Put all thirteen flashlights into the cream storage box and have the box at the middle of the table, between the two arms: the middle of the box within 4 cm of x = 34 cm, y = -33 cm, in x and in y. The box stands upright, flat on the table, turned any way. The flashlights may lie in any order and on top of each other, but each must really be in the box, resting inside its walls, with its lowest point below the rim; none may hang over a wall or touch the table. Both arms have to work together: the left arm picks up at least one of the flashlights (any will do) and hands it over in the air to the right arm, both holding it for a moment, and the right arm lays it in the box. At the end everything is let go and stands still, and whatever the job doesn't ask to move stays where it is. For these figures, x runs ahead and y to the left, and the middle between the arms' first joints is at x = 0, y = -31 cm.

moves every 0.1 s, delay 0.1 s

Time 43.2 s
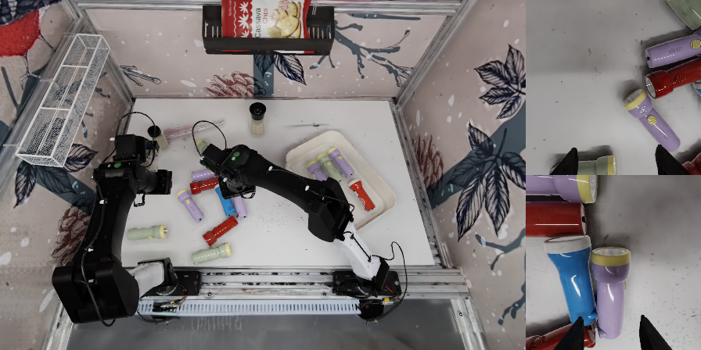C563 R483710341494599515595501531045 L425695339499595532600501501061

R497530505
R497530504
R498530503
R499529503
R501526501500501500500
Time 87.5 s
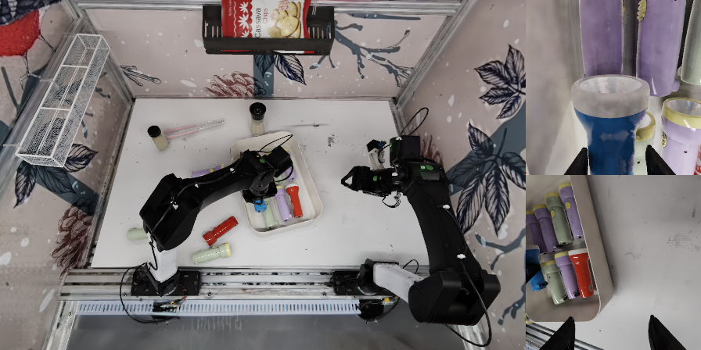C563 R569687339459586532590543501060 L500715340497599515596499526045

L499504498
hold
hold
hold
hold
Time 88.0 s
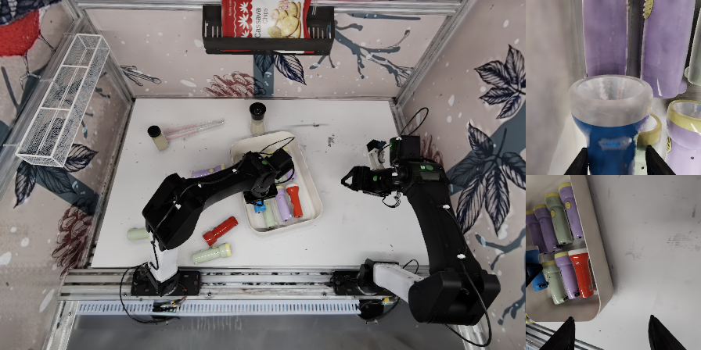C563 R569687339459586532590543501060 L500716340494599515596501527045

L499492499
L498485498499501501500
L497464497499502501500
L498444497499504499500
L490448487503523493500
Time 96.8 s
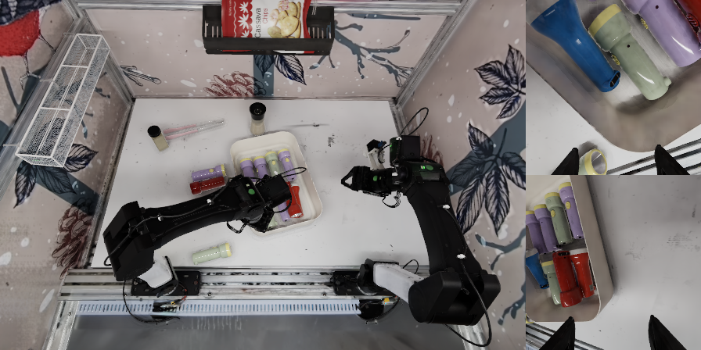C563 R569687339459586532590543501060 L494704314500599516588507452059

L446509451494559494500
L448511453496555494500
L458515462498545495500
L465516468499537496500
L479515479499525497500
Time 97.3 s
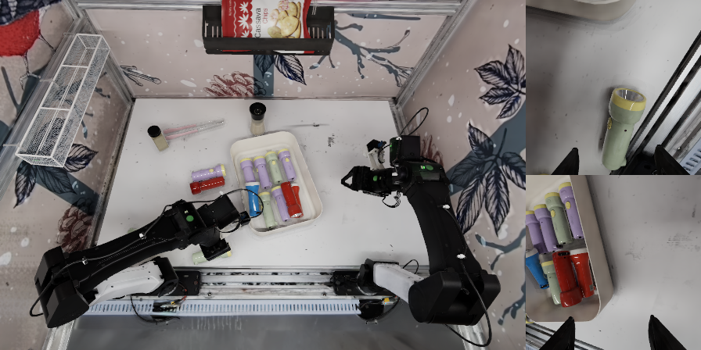C563 R569687339459586532590543501060 L470707297510599508543503410059

L488513486499517497500
L497509492499510497500
L501506494498506496500
L503503496498504496500
L504503496498503496500
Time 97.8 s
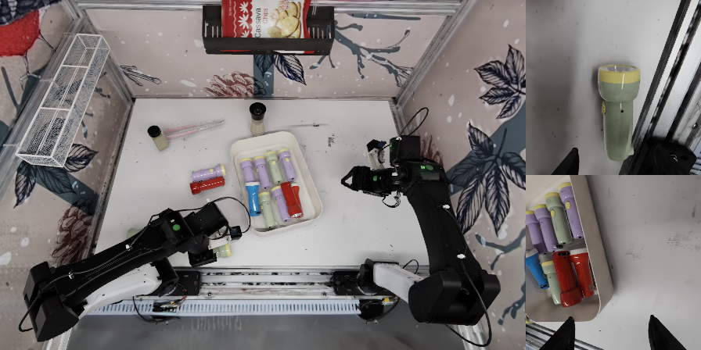C563 R569687339459586532590543501060 L464711294511599506528503404059

L504503496498502496500
L504503496498501496500
L504502497499501496500
L504501498499501497500
L503500500
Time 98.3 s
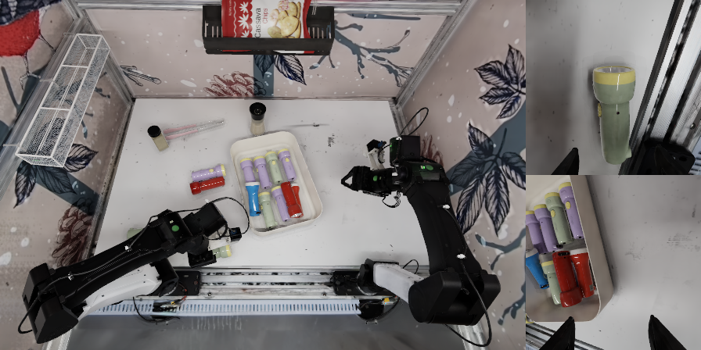C563 R569687339459586532590543501060 L465711293513599505526501403059

hold
hold
hold
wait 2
L503505503502499499500
L507510506503499497500
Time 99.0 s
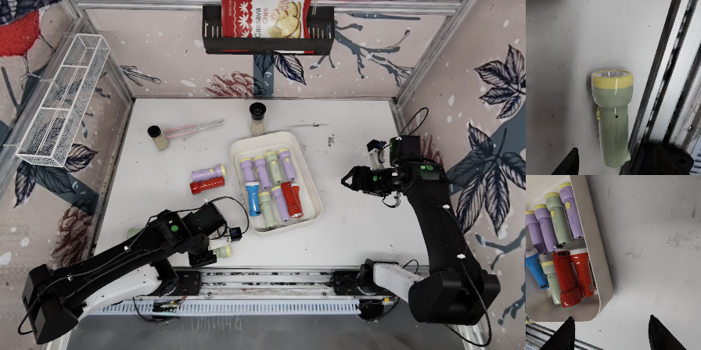C563 R569687339459586532590543501060 L465711293515599505526501403059

L509524508504499496500
L510533510504499496500
L507535507503499497500
L505531506502499498500
L503520505502499498500
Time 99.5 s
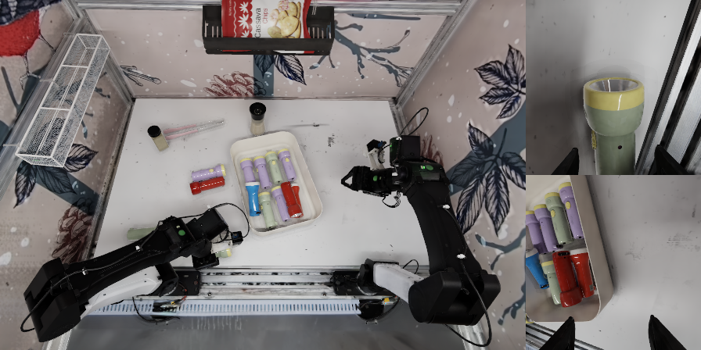C563 R569687339459586532590543501060 L466723293515599505526501403059

L502514503501499499500
L501506502501500499460
L499503500500500501460
L499501500500500501474
L498501500500500501478
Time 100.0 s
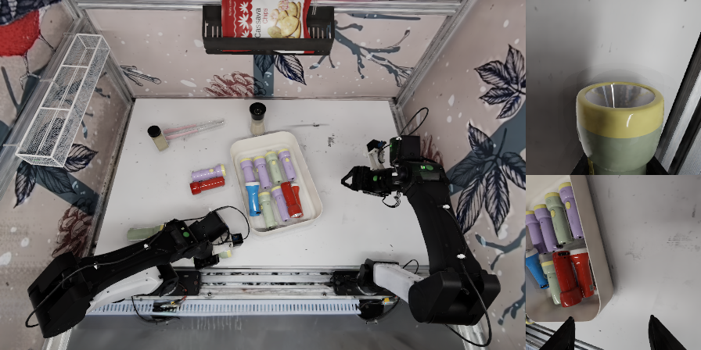C563 R569687339459586532590543501060 L465728293515599505526500404038

L497492499500500501478
L496483498499500502478
L498458503499497502490
L501436509499494502490
L511431533500482502490
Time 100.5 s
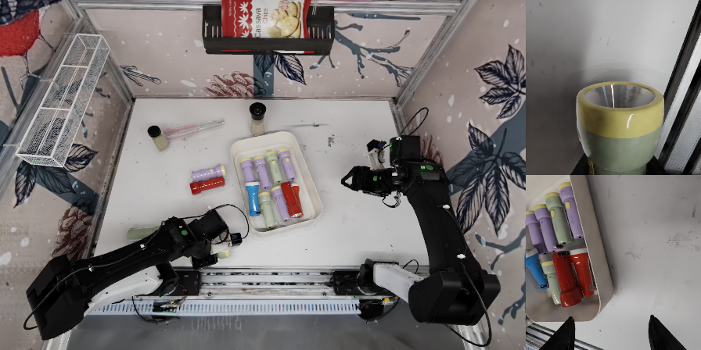C563 R569687339459586532590543501060 L465722293513599504527500404038

L514439549498471504490
L517462565497460506490
L521478575497454506490
L521487578499450505490
L523486581502447504490
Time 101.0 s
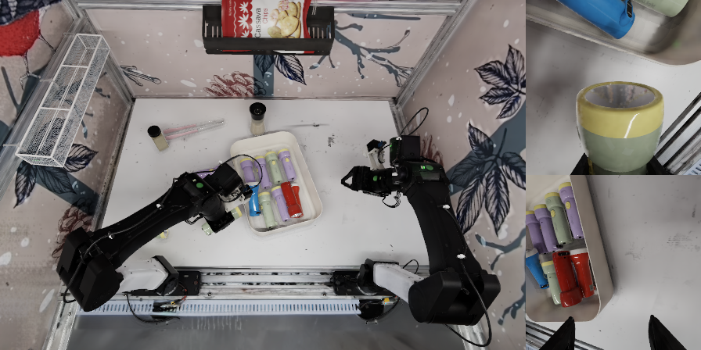C563 R569687339459586532590543501060 L475703317509599505562499422038

L522488580503446505490
L520489578502445505490
L519492578503444505490
L518494578504443505490
L519508574506447502490
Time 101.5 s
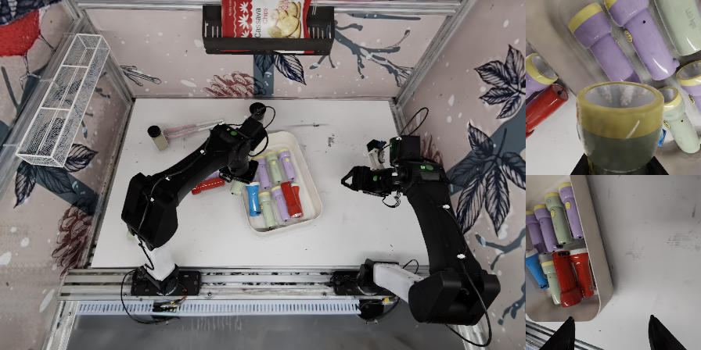C563 R569687339459586532590543501060 L488701352501599510597501475038

L520521571507450500490
L512534548506464499490
L508540532506476499490
L498532510503486501490
L495523504502491502490
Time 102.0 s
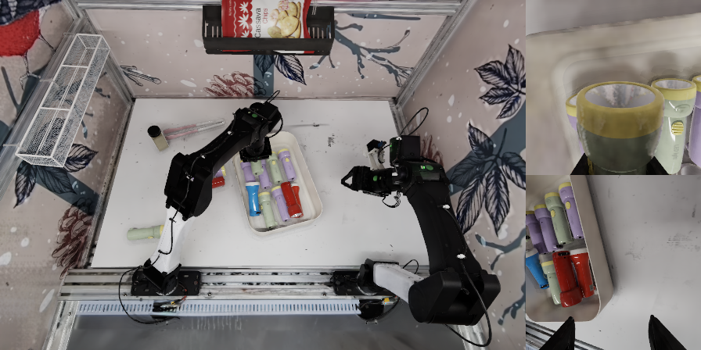C563 R569687339459586532590543501060 L497712372498599514598499520038

L494514503501494503490
L494508502501496504490
L494504503501497504514
L494503502501497504507
L494504502501498504505
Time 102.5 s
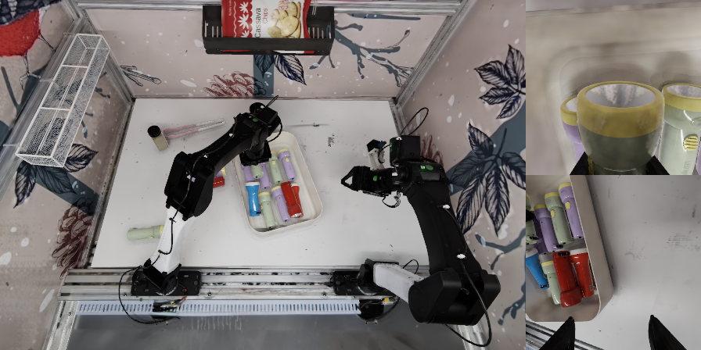C563 R569687339459586532590543501060 L497716372498599513597499524043

L494504503501498504500
L494503503501498504500
L494504502501498504500
L495503502501498503500
L496503501500498503500
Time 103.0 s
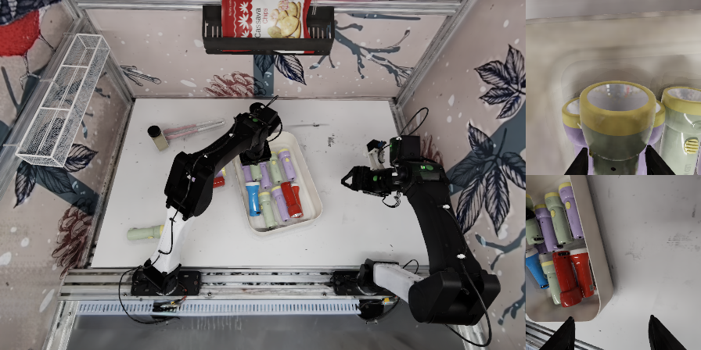C563 R569687339459586532590543501060 L496716373497599514597500524045

L498503501
L499502500
hold
L501495500
L501495501
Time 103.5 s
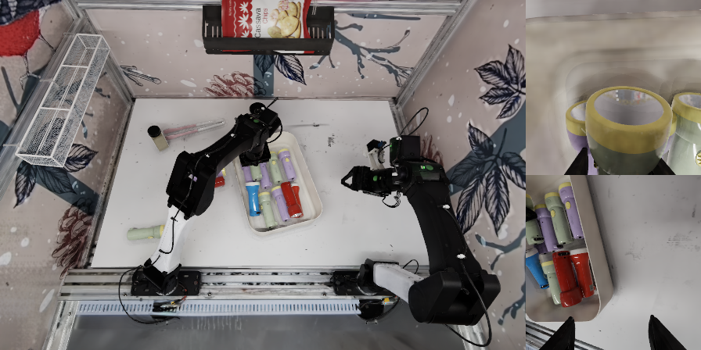C563 R569687339459586532590543501060 L495718373494599514597503526045

L501496500
L501498500
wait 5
L500490499
L499482498
L494463493499498500500
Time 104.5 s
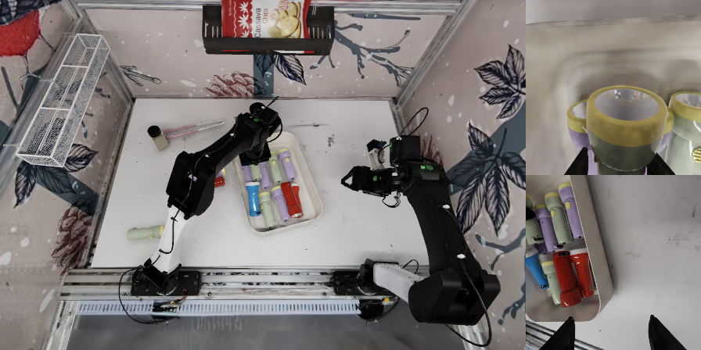C563 R569687339459586532590543501060 L495716373494599514597502526045

L488448488498496500500
L470453478500486497500
L453465469502477495500
L436482455501470495516
L435493455502466495516
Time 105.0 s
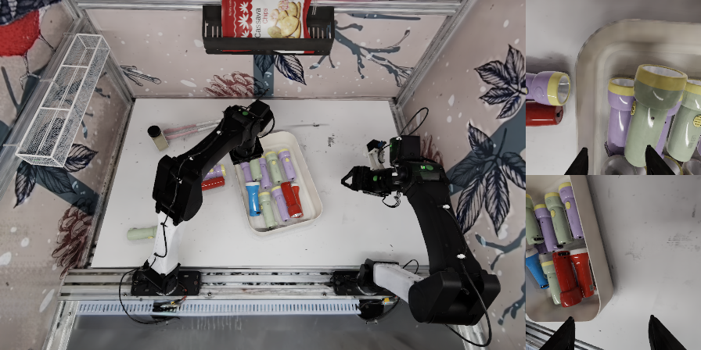C563 R569687339459586532590543501060 L485704366492599512592503539048

L437503455502465496509
L438508454501465497500
L437508453501465497500
L436508452502465498500
L436508452502465499500
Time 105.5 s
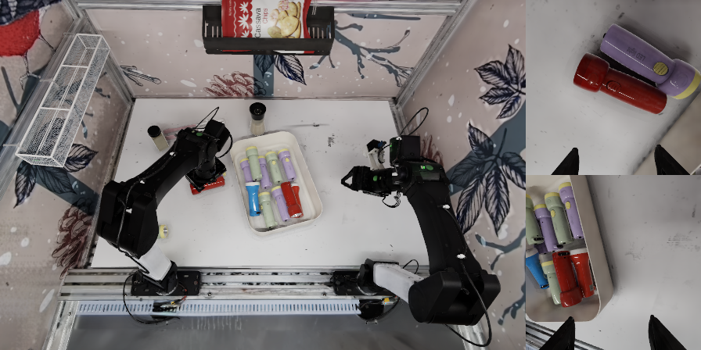C563 R569687339459586532590543501060 L456705345489599505566504575059

L437509451501466500500
L436510451501467501500
L436511449501467502500
L438510451501469502500
L441510453501472503500
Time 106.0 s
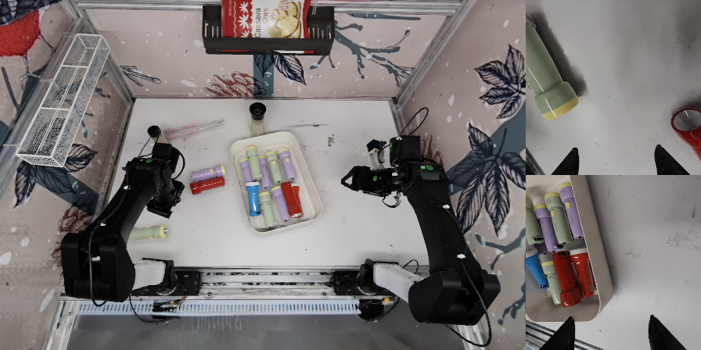C563 R569687339459586532590543501060 L429708325487599501524502597059

L450509461501478503500
L459510466500483503500
L474508477499491502500
L483507483499496501500
L492505490
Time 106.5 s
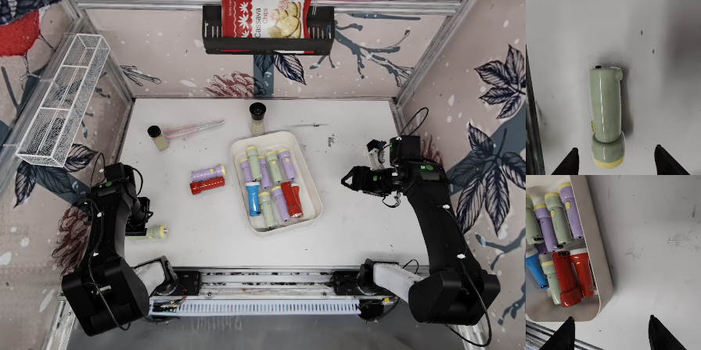C563 R569687339459586532590543501060 L410710311485599498491501600059

L497505493
L500504495
L501505495
L501505495
L501505495
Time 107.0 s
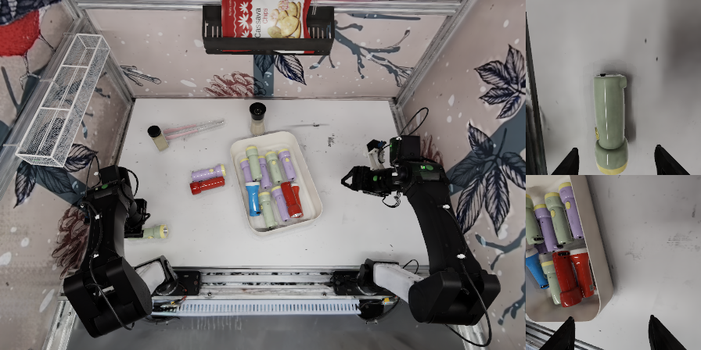C563 R569687339459586532590543501060 L409710310485599498491501600059

L501503496
hold
hold
hold
hold
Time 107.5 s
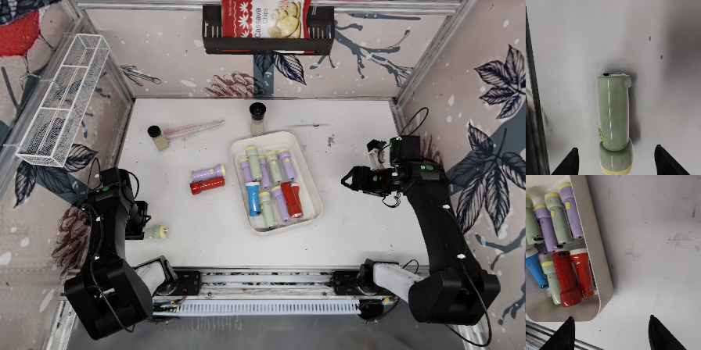C563 R569687339459586532590543501060 L409711309485599498492501600059

L498506503502499501500
L497511507504498502500
L497525509505498502500
L496534511506498503500
L498536508504498502500
L499532506502498501500
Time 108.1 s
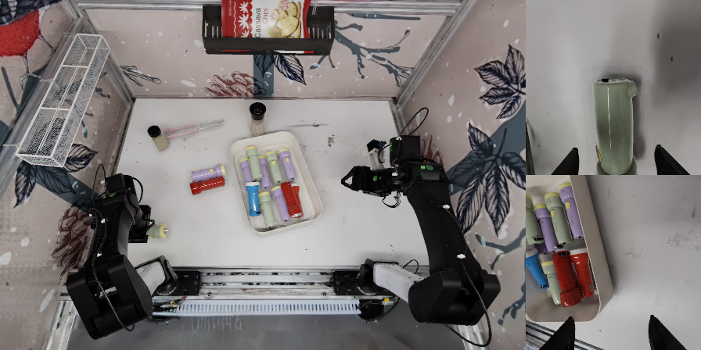C563 R569687339459586532590543501060 L409720309484599499492500600059

L499522505501498500500
L499516503500498500500
L500509501500499500460
L502505500499499499460
L502502499499499499474
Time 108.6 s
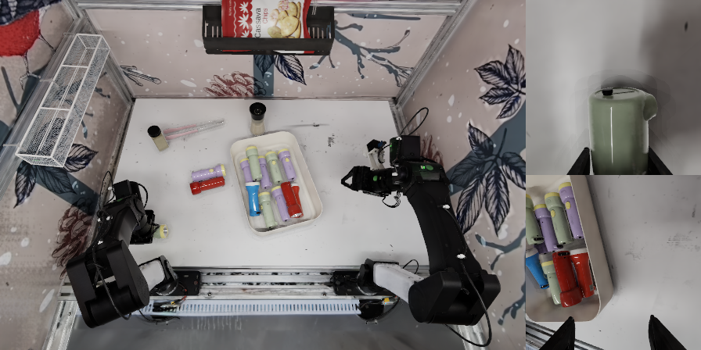C563 R569687339459586532590543501060 L409728308484599498491500600040

L502502499498499499478
L503494497498499499478
L503486496497499499478
L512466495496502498490
L519447497496505498490
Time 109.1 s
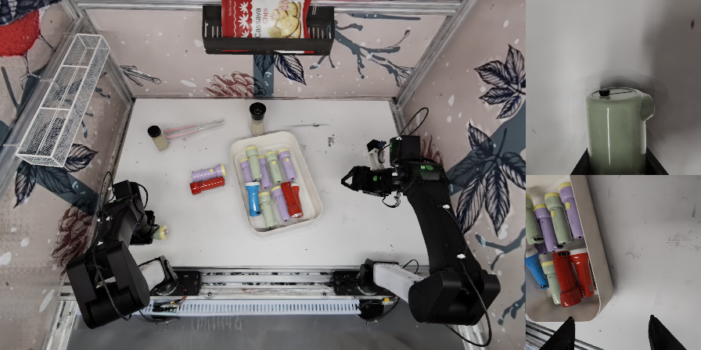C563 R569687339459586532590543501060 L409726307485599496491502600038

L541446506497514498490
L560456508495520497490
L576473509494524496490
L579481512496523496490
L580485516498522496490
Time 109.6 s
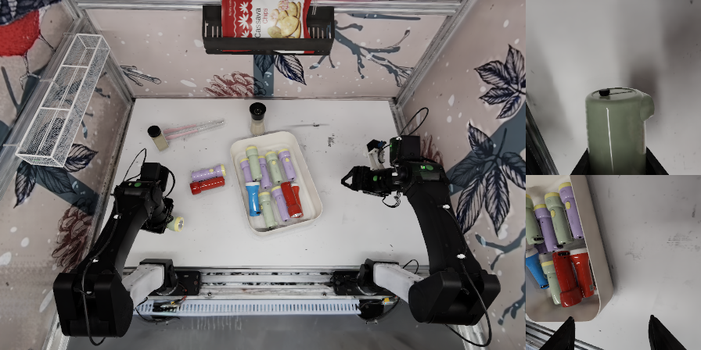C563 R569687339459586532590543501060 L429709314485599502523502597037

L581486519499522496490
L581487520499523497490
L581487519499524497490
L581487518499525498490
L580487517499526499490
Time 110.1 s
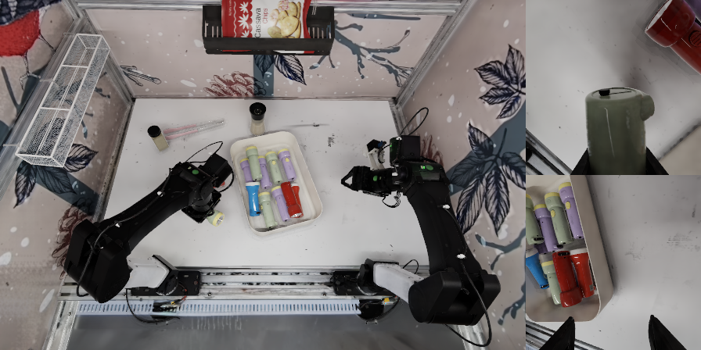C563 R569687339459586532590543501060 L462705323488599507559502581037

L580487516499528500490
L578488514498530501490
L578492515499531502490
L579496516500533503490
L575511516502530502490
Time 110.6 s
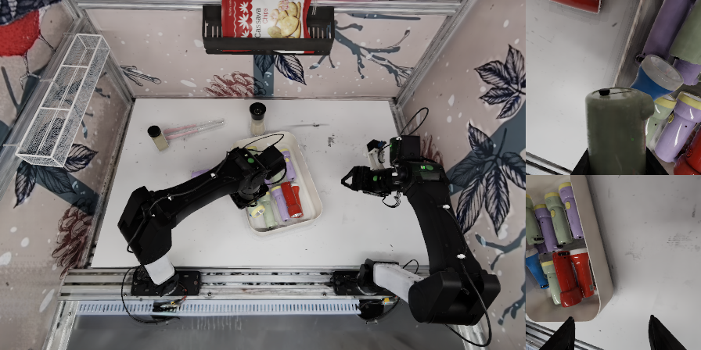C563 R569687339459586532590543501060 L495700332493599512585499553037

L569525517503528501490
L544536510502519500490
L528541507502512499490
L512531501501506500490
L505525498500504501490
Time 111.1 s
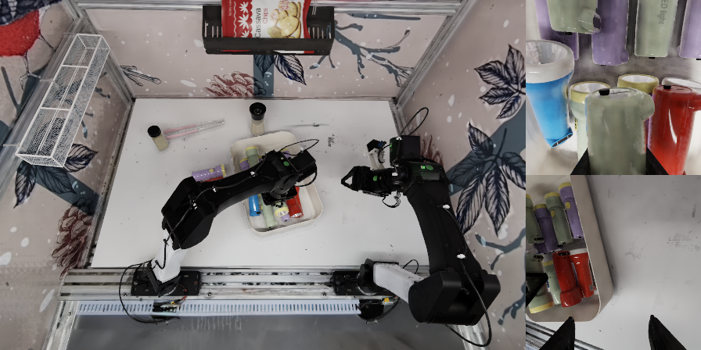C563 R569687339459586532590543501060 L514711337496599515596499530037

L504517497499503502490
L502512495499502502490
L503508496499502502514
L503507496499501502507
L503506496499501502506
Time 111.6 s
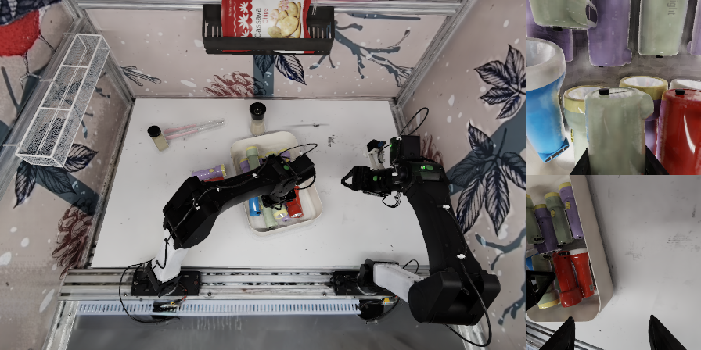C563 R569687339459586532590543501060 L514715336495599515596500528042

L503506496
L503506496
L503506496
L503505496
L503503497
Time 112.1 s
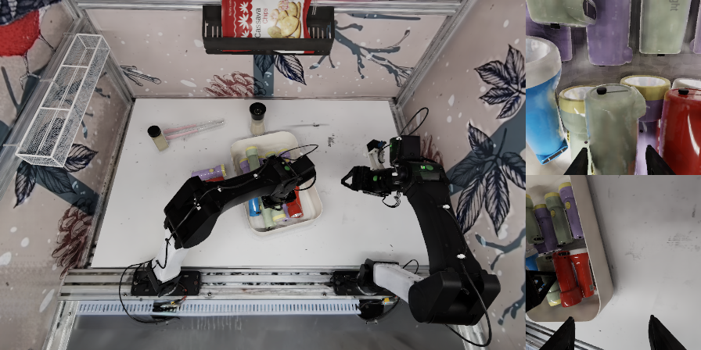C563 R569687339459586532590543501060 L514716336494599515596502527045

L502499499
L501498501
hold
hold
hold
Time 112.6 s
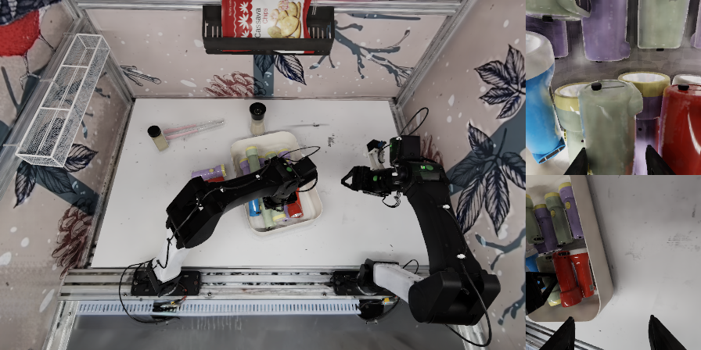C563 R569687339459586532590543501060 L515716335494599514596502527045

L499491500
L498483499
L491464500499505500500
L483448500497510501500
L469452508498525498500
L456460516498539493500
